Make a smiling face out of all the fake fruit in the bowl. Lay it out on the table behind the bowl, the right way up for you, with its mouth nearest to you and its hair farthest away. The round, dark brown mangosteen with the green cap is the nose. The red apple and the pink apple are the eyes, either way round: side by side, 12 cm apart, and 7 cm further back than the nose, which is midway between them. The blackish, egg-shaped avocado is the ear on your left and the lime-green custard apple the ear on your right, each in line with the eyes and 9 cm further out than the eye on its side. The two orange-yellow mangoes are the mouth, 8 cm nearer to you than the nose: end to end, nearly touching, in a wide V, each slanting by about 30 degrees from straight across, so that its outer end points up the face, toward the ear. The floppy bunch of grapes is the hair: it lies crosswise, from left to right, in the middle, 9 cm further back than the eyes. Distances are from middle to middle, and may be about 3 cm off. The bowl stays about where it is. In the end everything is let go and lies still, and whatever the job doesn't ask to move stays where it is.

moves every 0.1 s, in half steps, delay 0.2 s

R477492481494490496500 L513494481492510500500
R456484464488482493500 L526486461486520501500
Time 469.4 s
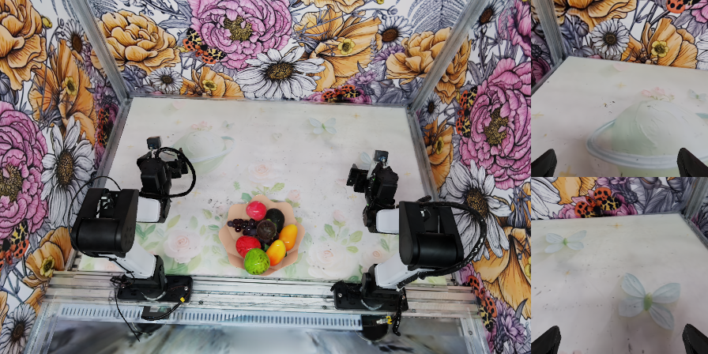C559 R590720395512538592599501487095 L426714404491528596599497510095

R421470436477468485500 L547474432476536503500
R398468415469456481500 L562470409468548503500
R383482393455450476500 L573486389454560506500
R383496383445448472500 L580504376442566509500
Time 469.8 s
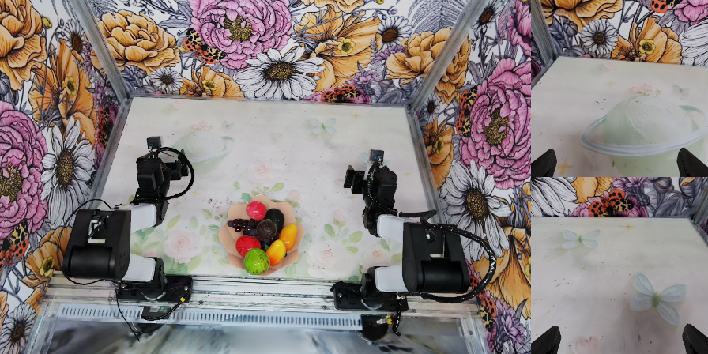C559 R578711387499541591600495504095 L433705395506532595600498494095

R382500377441446469500 L586506372438570509500
R390500373440448467500 L588502364436572509500
R400502368440452463500 L590502356436572509500
R406498368442454461500 L589498348436572507500
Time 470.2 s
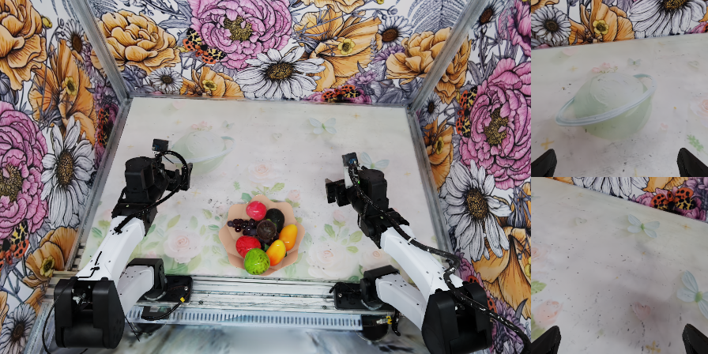C559 R557704373478557579593488534095 L442700382529549582595498468095

R412490370446456460500 L587494350440572507500
R416488372448458460500 L579488352444568505500
R420484375450460460500 L564490371452558504500
R420478377452460460500 L551492388458548504500
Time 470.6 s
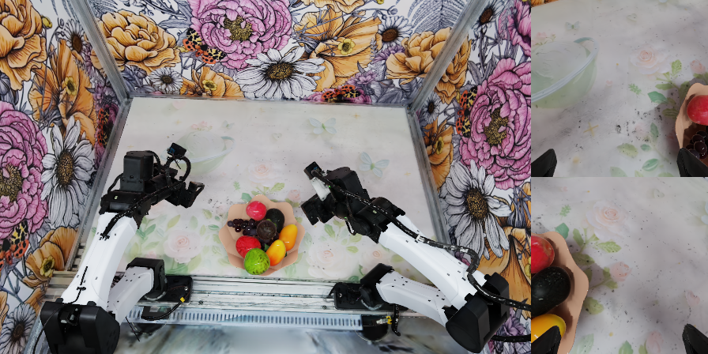C559 R535699354466578553574487566095 L456696364550569553579489440095

R425476383456460462500 L532496414468534503500
R427474385456460464500 L521494437478524501500
R443480398460464468500 L512494459486514501500
R456482410465470472500 L509492474492510498500
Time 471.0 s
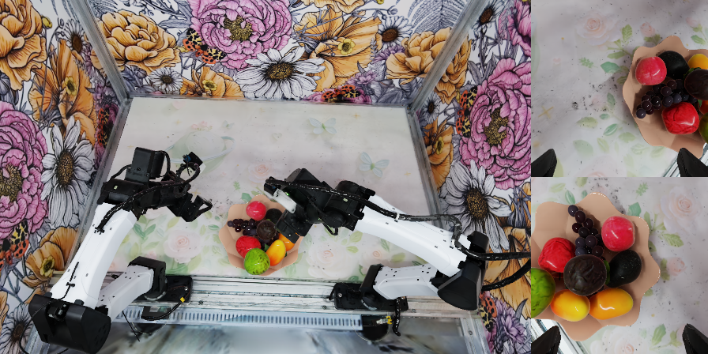C559 R516693337469591527552492585095 L462696352556577531567480428095

R483492431473480477500 L507490482496508498500
R496494446479486481500 L505488488498506498500
R512500465485492485500 L506488490498506498500
R515500479491496488500 L506488490500506496500
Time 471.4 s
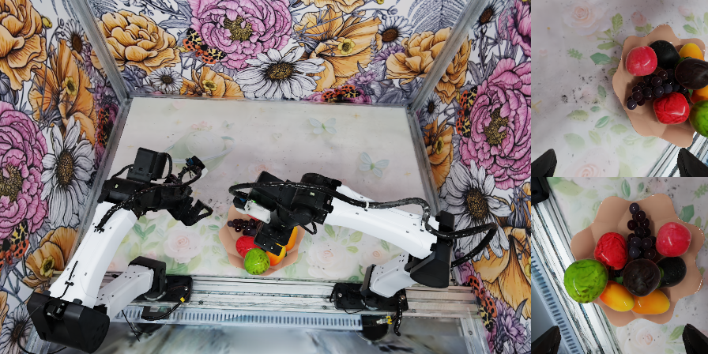C559 R507690327474596511538499592095 L462696350556578527565479427095

R517502485494498490500 L506490492
R513502487496498492500 L504494492
R512502489496498492500 L502496496
R512500489496498494500
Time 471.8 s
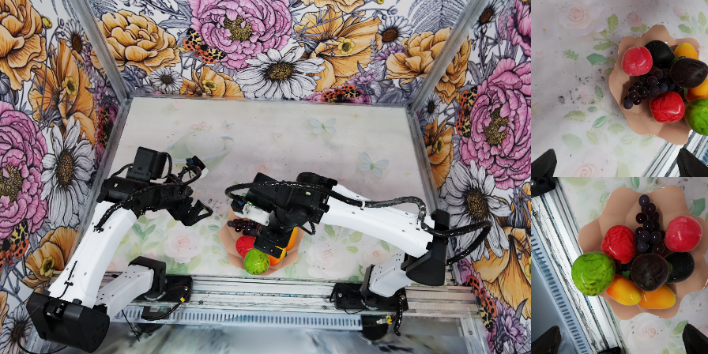C559 R507690326476597509538500593095 L463695349558578526563477426095

R510500492496500494500
R506500494
R504500496
hold
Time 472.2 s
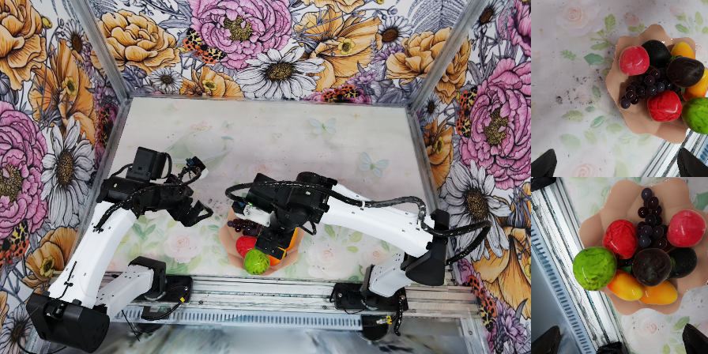C559 R509690325479597508537501593095 L463695348558577525563477426095

hold
hold
hold
R493522488508504504500
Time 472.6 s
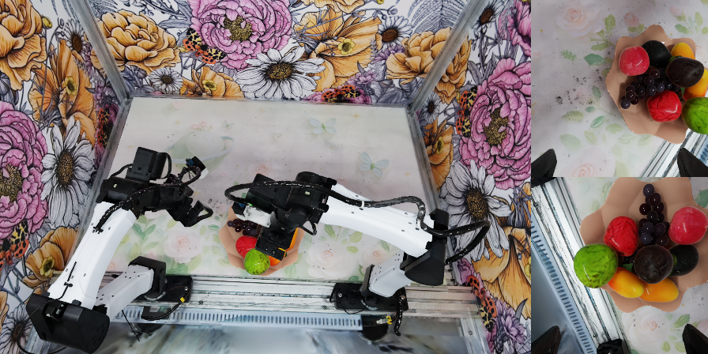C559 R509690324479598507537501593095 L463695348558577526563477426095

R489542476514506505500
R482572459522508507500
R478578461533514513500
R471566473535518518500
R465552486535522522500
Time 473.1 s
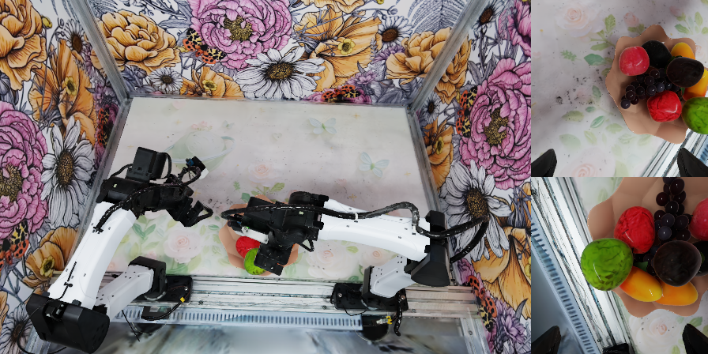C559 R508702315482598511535495593095 L463695348558577526563477426095

R466528504529522525500
R474516509525520521500
R477524525519516517500
R477538533515512513500
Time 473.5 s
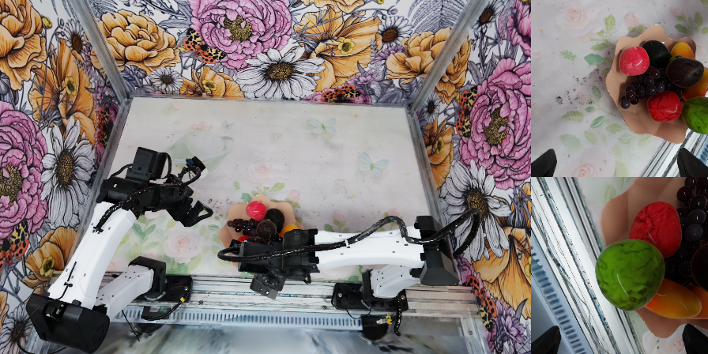C559 R505711310478594524541487590095 L463695348558577526563477426095

R476556541510508510500
R472568541510506506500
R472560541508504506500
R474550535508502506500
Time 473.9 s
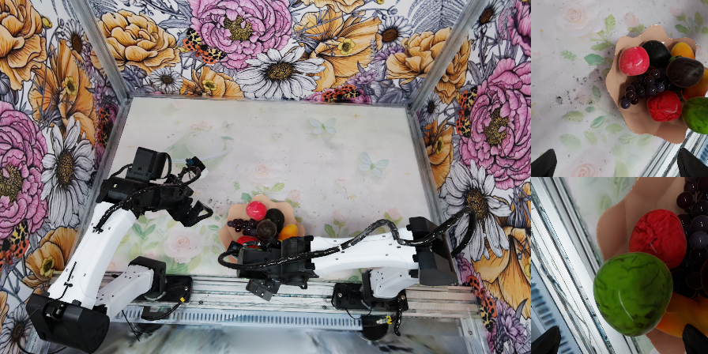C559 R503719313477594527544486588095 L463695348558577526563477426095

R479534529508500508500
R483526525508500508500
R491520520508500504500
R495512518506500502500
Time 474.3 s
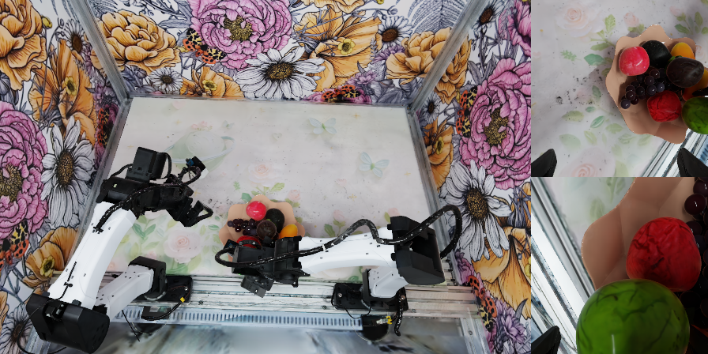C559 R500724315475593527545486588095 L463695348558577526563477426095

R499508516506500502500
R501506516506500502500
R501506514506500502460
R503508514506500500460
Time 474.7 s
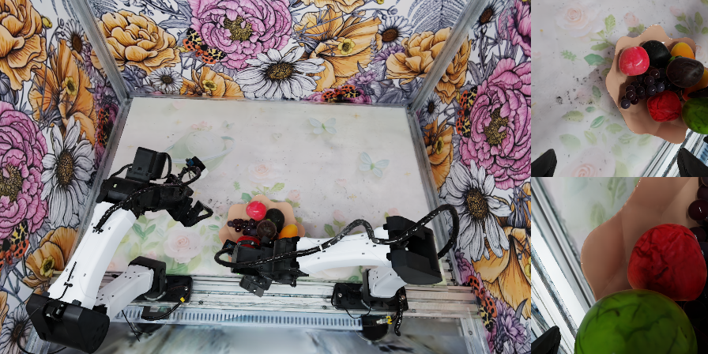C559 R499725316474592528545486588085 L463695348558577526563477426095

R504506510504500500469
R504506506504500500476
R506504504502500498476
R506502504502502498476
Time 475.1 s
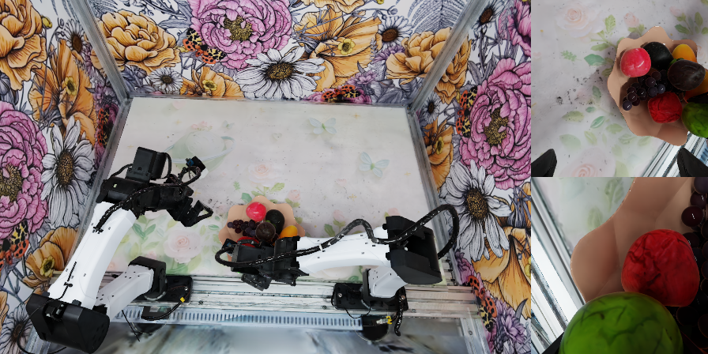C559 R499726317473592529545485588070 L463695348558577526563477426095

R504500502
R504500502
R504500500
R504500500
R504480500
R504460500
R502428500
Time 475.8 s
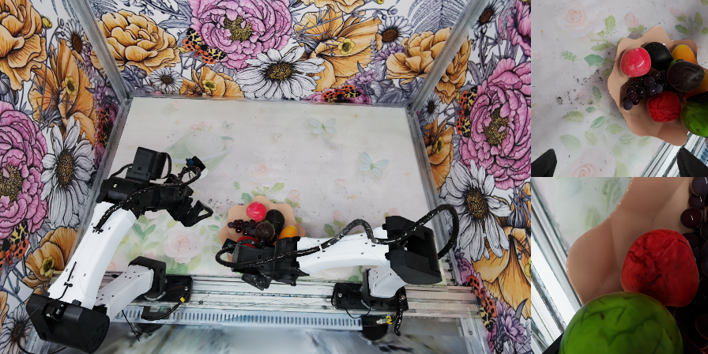C559 R499726317474592530545484588070 L463695349558577526563477426095

R496396500
R492366500500500508490
R496350500500500508490
R504390500
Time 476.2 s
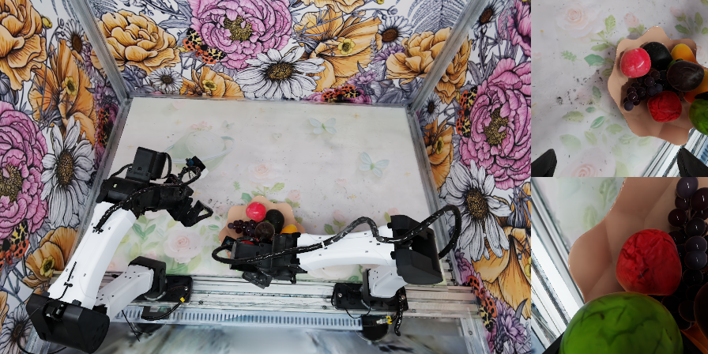C559 R498713317475592530545483588070 L463695349558577526563477426095

R510436498
R516476497
R508484498
R498480500
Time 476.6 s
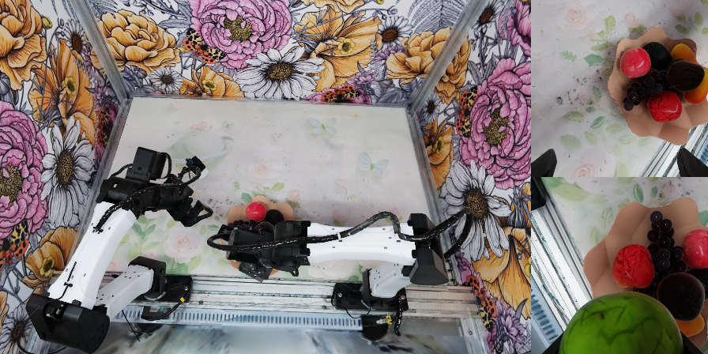C559 R499705317476592530545483588070 L463695349558577526563477426095

R494480500500500506490
R492478500500500508490
R492480500500500508490
R494484500500500506490
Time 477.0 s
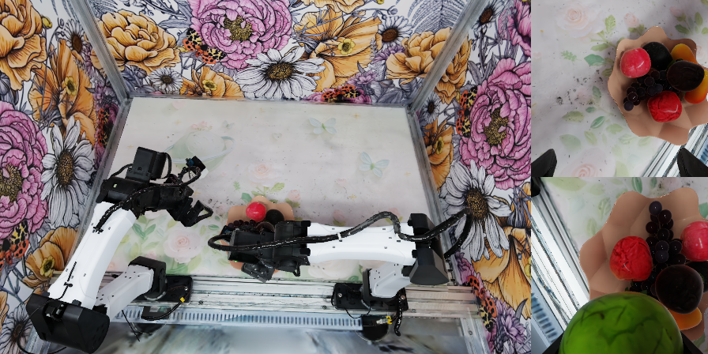C559 R500704317477593530544483588070 L463695349558577526563477426095

R496490500
R496496500
hold
hold
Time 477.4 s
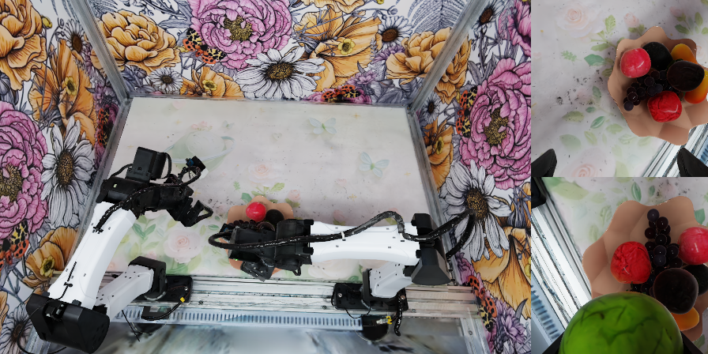C559 R499702317475592530545484588070 L463695349558577526563477426095

R509500528498506500490
R518498553496514500490
R532494595492524502490
R541494614488530503490
R546494628484532503490
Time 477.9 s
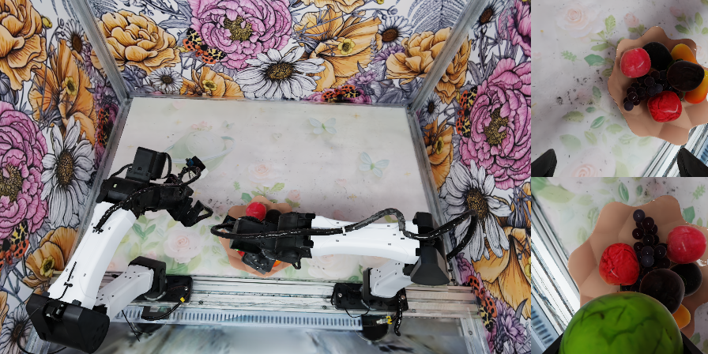C559 R503702329478592532555484582070 L463695349558577526563477426095

R546498632482532505490
R544508632480530503490
R542526630476528501490
R538536630474528499490
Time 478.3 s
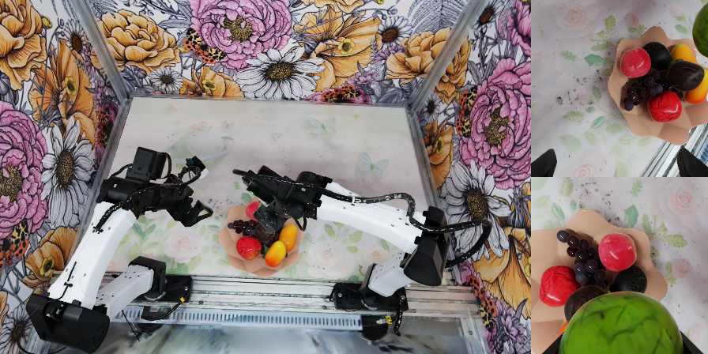C559 R512698352481592534573490568070 L463695349558577526563477426095

R538538630474528501490
R536540631476528503490 L524502491496492510500
R538546630476530505490 L547502482493484518500
R538552628476532505490 L581502472491468532495
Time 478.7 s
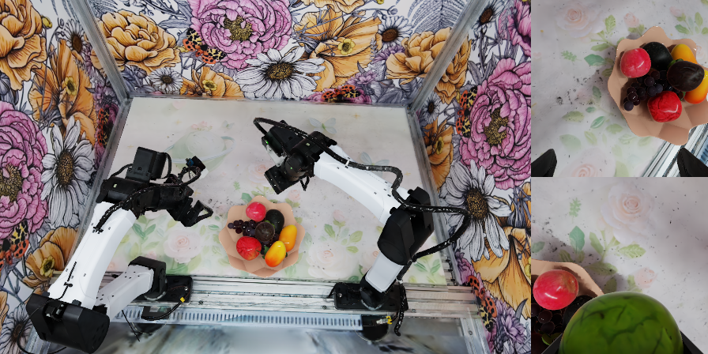C559 R520700377488595530586495551070 L464695348557578525563478426095

R540558628474532505490 L591500478492448540495
R538570622474534505490 L604498487494430548494
R537578616472536505490 L606504495494416554500
R530606591472536505490 L596508494497412558495
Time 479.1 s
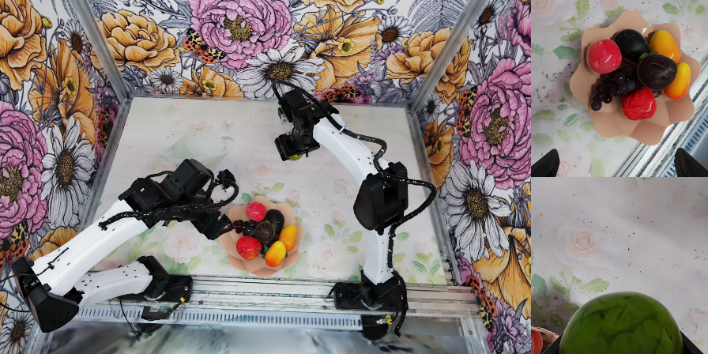C559 R529705403491596527594500533070 L484695337543588519566484426089

R523628569470536505490 L582506488501416556500
R511646530470534505490 L551500486502428550500
R501648514472532505490 L529502485502440546500
R492626498478526505490 L496504490502456542500
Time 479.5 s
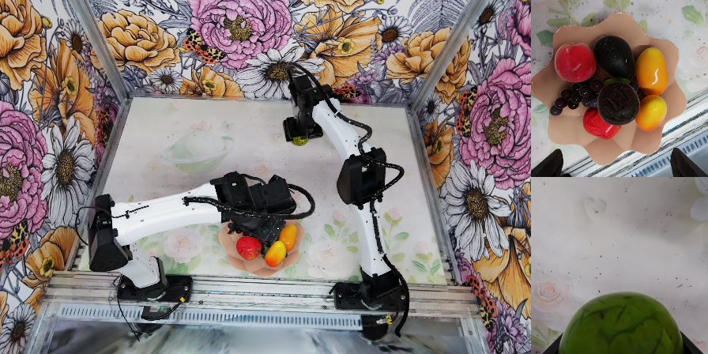C559 R535719420495598521599502513070 L508697333513597522588500452085

R486608497484522507490 L478502493502468536500
R488592493488514507490 L462502496503480530500
R488582491488508507490 L458500498503488524500
R490566490490504504490 L460502502505494522500
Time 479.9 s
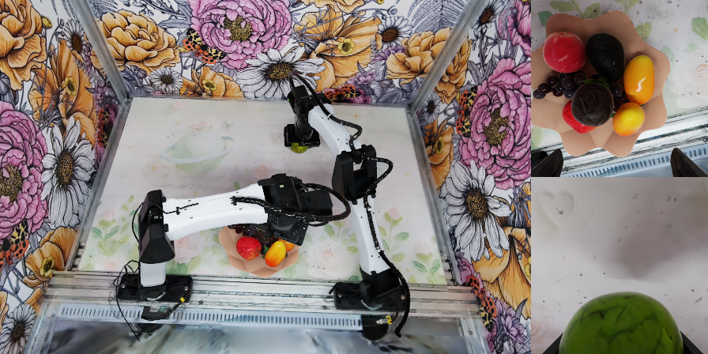C559 R536732421496599516600504501070 L513697332499598521595508468085

R490552490490502504490 L466502504505496520500
R489548488490502502490 L470502503505498518500
R491548484488502503490 L472502503505498518500
R493550482488502503490 L476502503505498516500
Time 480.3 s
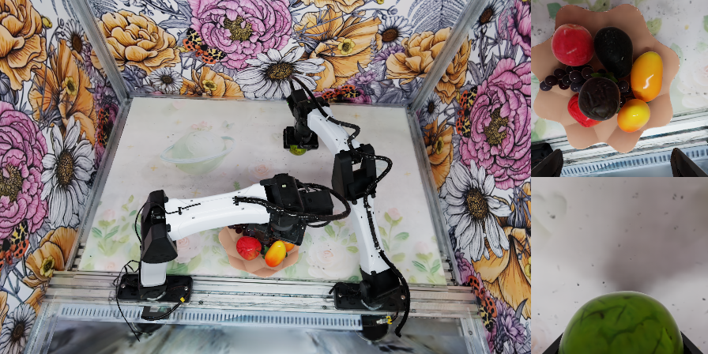C559 R535733422496598517600504500070 L511697331495598522595511470085

R493550482488500503490 L482502503503500512500
R493546484488500503490 L488502501502500506500
R493530488492500500490 L494500500
R496512494
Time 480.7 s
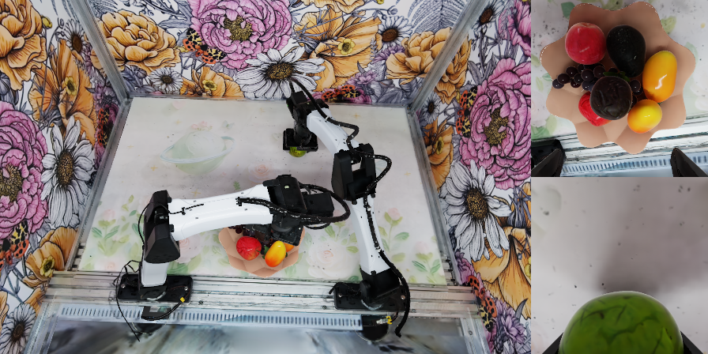C559 R535738420495599514600505499070 L509697332490597523594517471085

R496504496
R496504496
R496502496498498500523 L492528506498508502500
R496500496498498500523 L485556515496516504500
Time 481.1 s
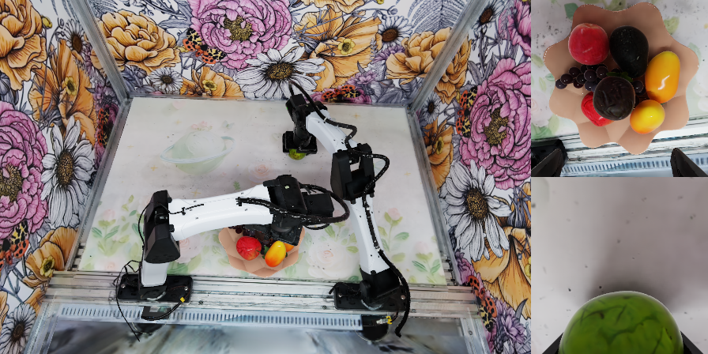C559 R535739420495599513600505499070 L509697332490597524594517471085

R496500496498498500519 L481588525496520504500
R498494498 L490598535498520496500
R500458498 L504582536501514488500
R502428498 L516566533503510484500
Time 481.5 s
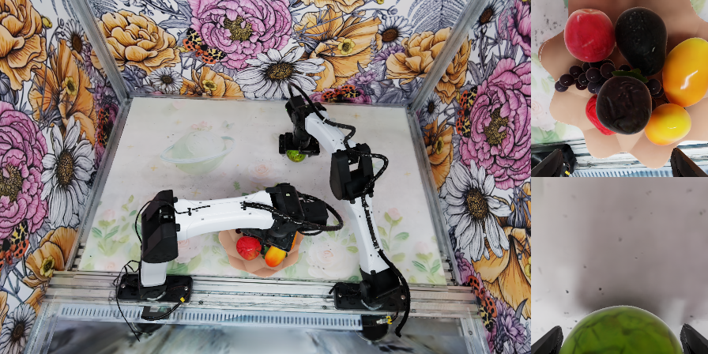C559 R535741420495599511600505499091 L503711333481596521590525464085

R507386486506492504500 L525542527503508480500
R513362469508486508500 L523528525503504482500
R526374413513474511500 L519512519503504484500
R532372374523466519500 L515502515503502488500
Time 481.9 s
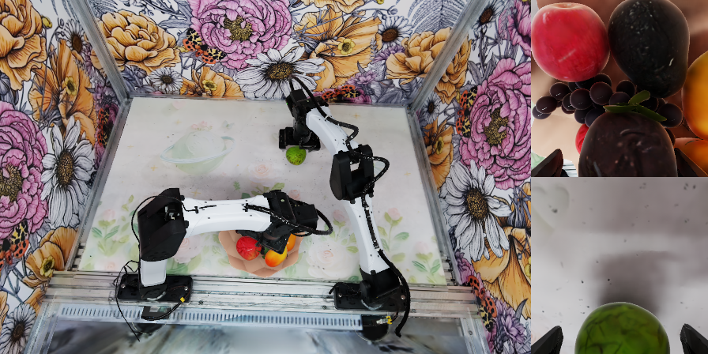C559 R534732419494599512600506501091 L503722336484596522589524461084

R533378354533458525500 L510496510502502490500
R523382381547456532500 L506492510502502492500
R519398397552454534500 L504492508502502492460
R521416391547454532500 L504492508502502494460
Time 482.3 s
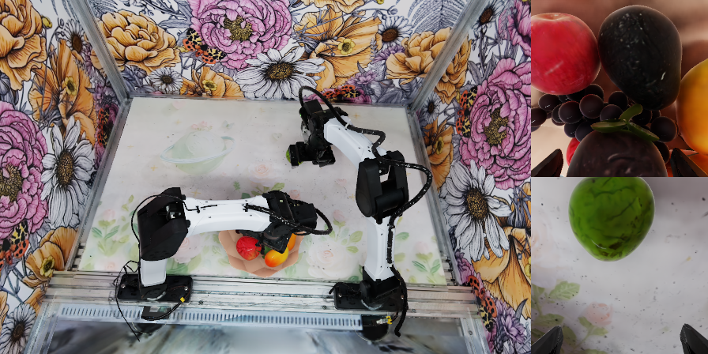C559 R542717389482597514597515520091 L504723337487597523589521461075

R521422383543452530500 L504494506500500494467
R520424375541452530500 L500498504500500498482
R518426371539452528500 L500500502500500498483
R518432367537452528500 L500498500500500498483
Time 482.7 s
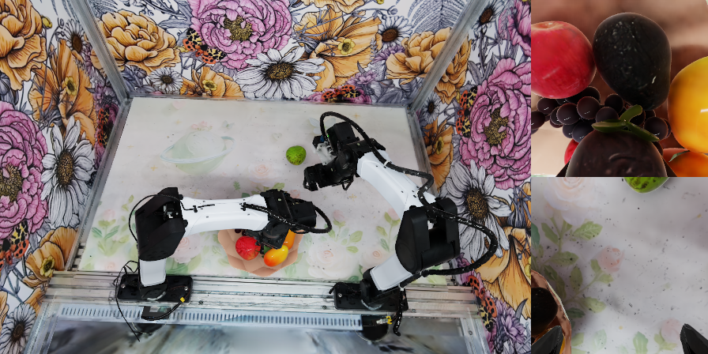C559 R547708367465590525588523542091 L504722338489597523590520461050

R515444379529456523500 L502472500500500498483
R511458389523460519500 L502446500
R504474418515468513500 L504404500
R499488436508476510500 L504370500
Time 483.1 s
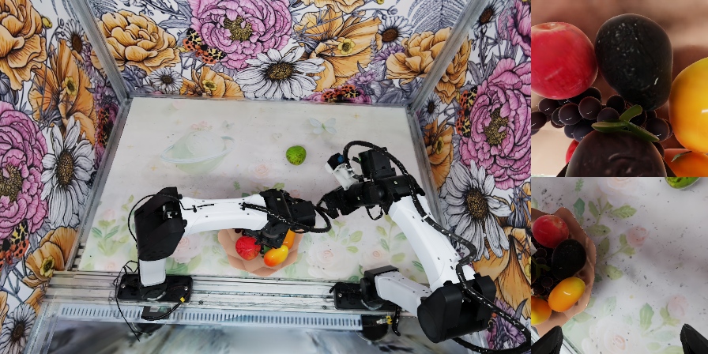C559 R551699352451582532578524558091 L504721338489597523590520461050

R496494460504482508500 L496398498
R495496474502488506500 L482442493498500506490
R495496486502492504500 L474486491497500512490
R495496488502494504500 L482500493496500510490
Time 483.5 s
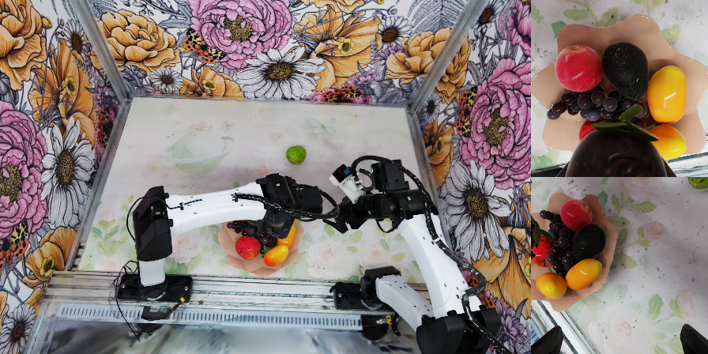C559 R552698345447579529572525565091 L507704339494597525591516461050

R496496492504496504500 L492500496498500506490
R498496492504496504500 L496500498
R498496494504496504500
R498496496
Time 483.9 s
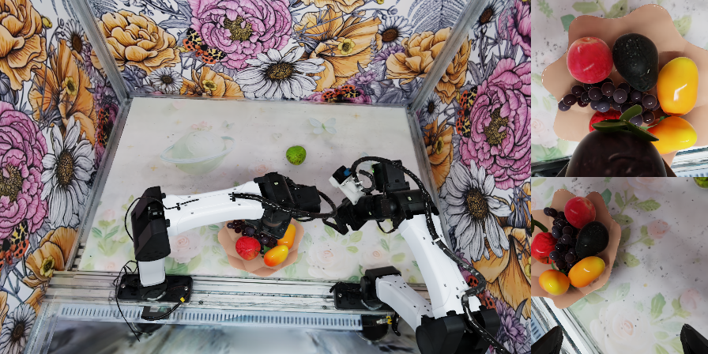C559 R551698344446579528571525566091 L505704338490597523590519461050

L504500500
L506500500
L504502500
L504504500
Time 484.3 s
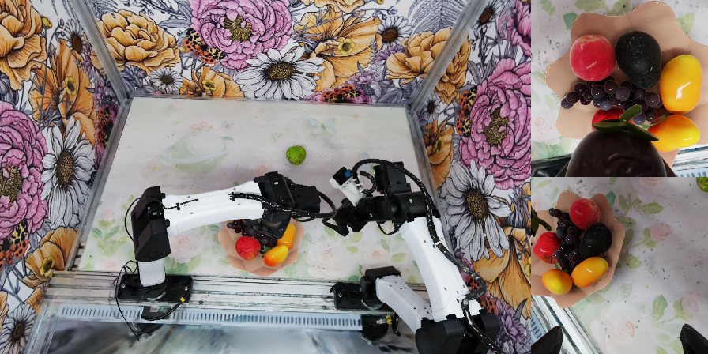C559 R551697343444578528569525568091 L505704338490597523590519461050

L502506500
L502504500
hold
hold
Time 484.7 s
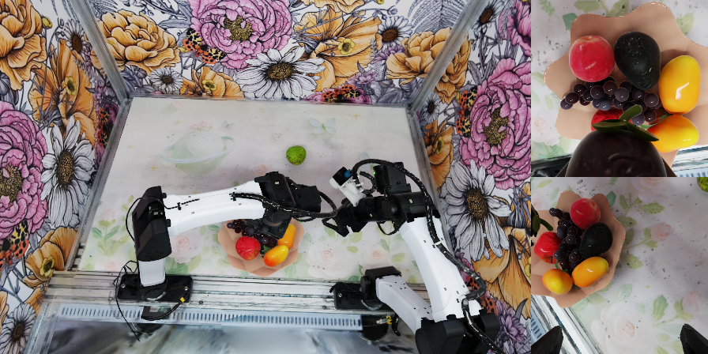C559 R551697343444578528569525568091 L505704338489597523590519461050

hold
L497502528498502498490
L495506558498504496490
L490514599496506492490
L490522625494510490490
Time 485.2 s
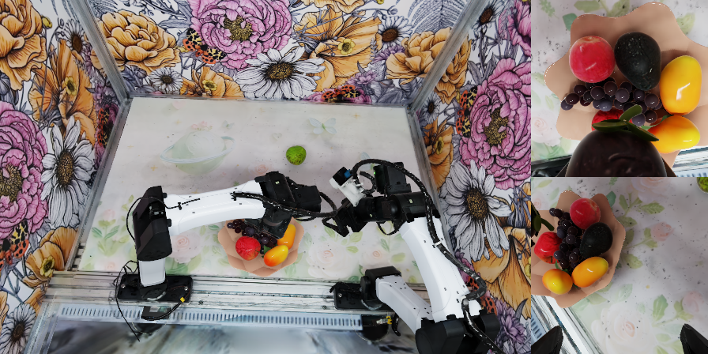C559 R551697343444578528569525568091 L503704343489597523590520461050

L494534636491516488490
L500542638491520486490
L508548638491524482490
L512550638493524480490
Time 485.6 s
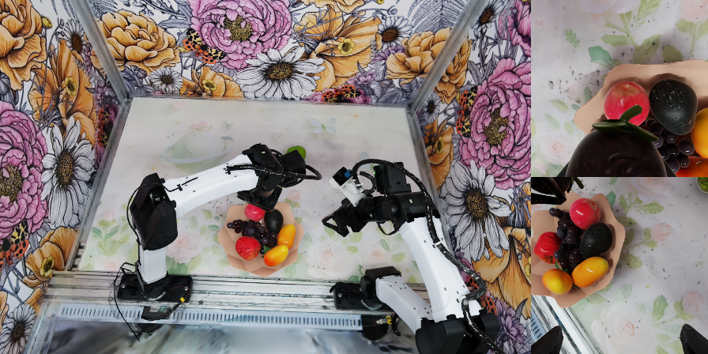C559 R551697343444578528569525568091 L497710365490598519590517460050

L514558635493524478490
L516564633495524478490
L516570629495524478490
L516572627497524478490
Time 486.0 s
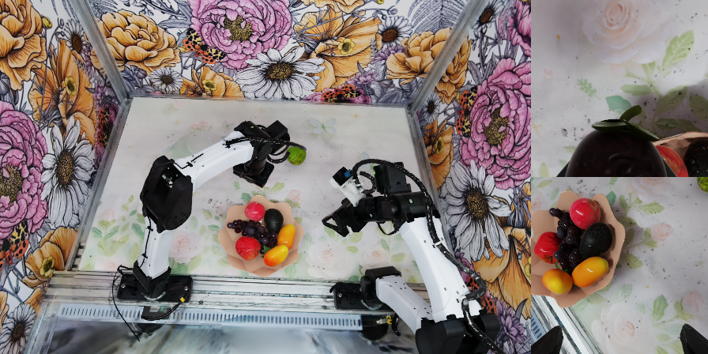C559 R551697343444578528569525568091 L495719385494599515588512455050

L519574603497522478490
L520576577499520478490
L524564543499516482490
L527552527501514482490
